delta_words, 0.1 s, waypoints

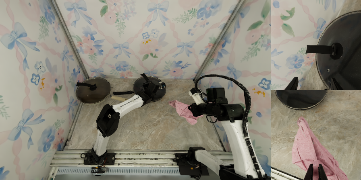R 344 593 348, -19 82 54, 94 0 33, 9. L 114 649 582, 9 40 91, 36 84 -41, 54. Camera 882, 1 77 63, 100 -1 0

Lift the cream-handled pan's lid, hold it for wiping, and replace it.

R right 1 tipaway 0 close 9 L left 60 down 20 tipnear 3 ccw 5 tipleft 3 open 1
